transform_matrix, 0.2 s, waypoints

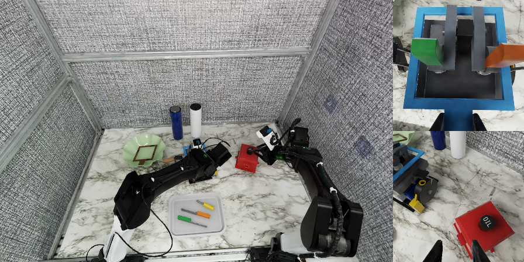R 371 -285 215, 61 53 -59, 64 -77 -2, 29. L 349 -33 148, 60 9 -80, 21 -98 5, 27. Camera -124 6 885, 68 -3 -73, -5 -100 -1
right matrix: 0.458 0.642 0.615 0.371 0.366 -0.766 0.528 -0.285 0.810 -0.017 -0.586 0.215; gripper: 0.029
left matrix: 0.774 0.212 0.596 0.349 0.200 -0.976 0.087 -0.033 0.600 0.052 -0.798 0.148; gripper: 0.027

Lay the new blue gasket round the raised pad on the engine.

right matrix: 0.457 0.642 0.615 0.371 0.366 -0.766 0.528 -0.285 0.811 -0.016 -0.585 0.215
left matrix: 0.767 0.197 0.611 0.346 0.142 -0.980 0.137 -0.036 0.626 -0.018 -0.779 0.126; gripper: 0.000
